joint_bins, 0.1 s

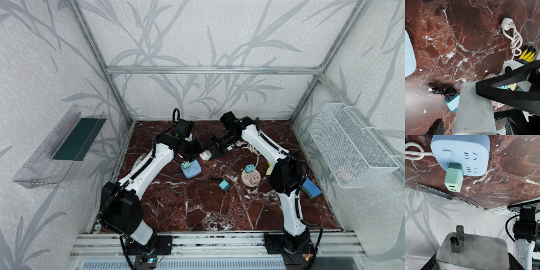R joints 30 128 122 -70 -49 98, 354 41 181, -22 73 -64, -90 -40 -14, 55. L joints -25 93 83 -46 22 -56, 346 73 202, 29 -55 -78, 31 -72 62, 54. Camera -80 77 864, 63 -1 -78, -1 -100 1

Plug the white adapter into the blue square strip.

128 128 128 128 128 128 107 128 128 128 128 128 128 147
